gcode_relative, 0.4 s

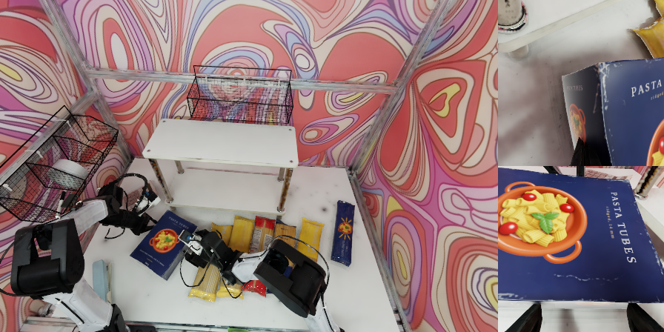R 284 143 54, 47 76 -46, 88 -44 18, 71. L 340 289 69, 25 -58 -78, -59 -73 35, 0. Camera -61 -64 861, 68 2 -74, 5 -100 2

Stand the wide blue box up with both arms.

T1 G91 G1 X16.9 Y-10.3 Z4.4 A-3.3 B-4.2 C6.1 S69.8
T2 G91 G1 X4.4 Y-3.8 Z13.3 A-1.5 B-1.7 C5.7 S0.0
